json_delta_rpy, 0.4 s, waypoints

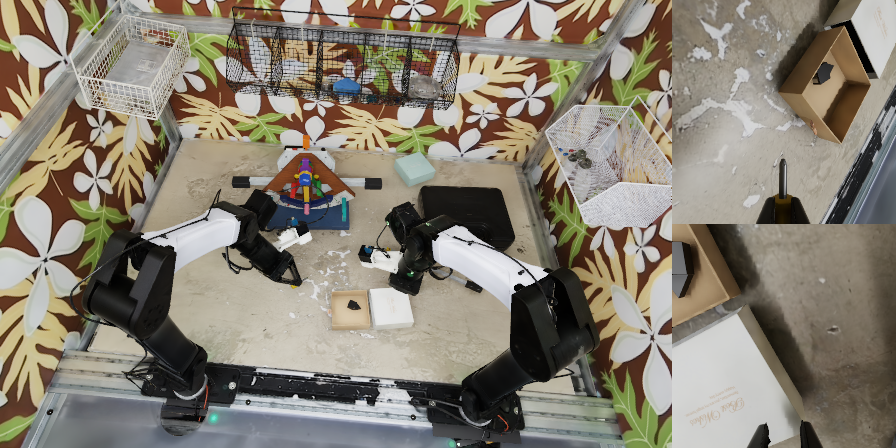R 245 -138 71, 7 11 -99, 96 -29 3, 19. L 223 105 84, -17 -64 -75, -52 -58 62, 11. Camera -158 2 876, 57 2 -82, 8 -100 3

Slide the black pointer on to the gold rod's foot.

{"right": {"position": {"x": -41.4, "y": 103.9, "z": -4.3}, "rotation": {"roll": -7.6, "pitch": -0.7, "yaw": -2.4}, "grip": 0.27}, "left": {"position": {"x": 16.1, "y": 49.6, "z": 18.9}, "rotation": {"roll": -3.6, "pitch": 19.4, "yaw": 18.4}, "grip": 0.00}}
